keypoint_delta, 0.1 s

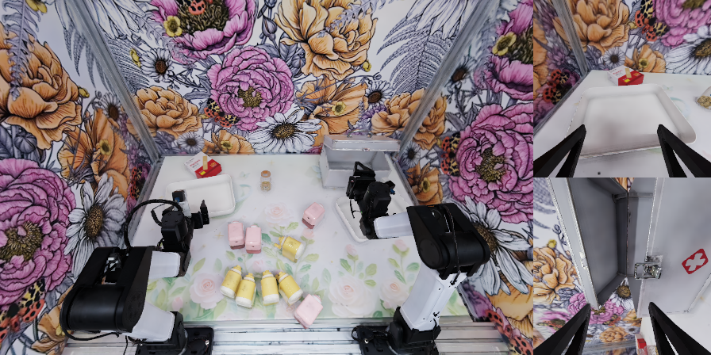R 330 640 568, 0 7 100, -1 100 -7, 74. L -269 682 449, -12 28 95, 99 1 12, 93. Camera 798, 0 76 65, 100 0 0

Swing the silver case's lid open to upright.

R500493514500485497500494504 L500500500
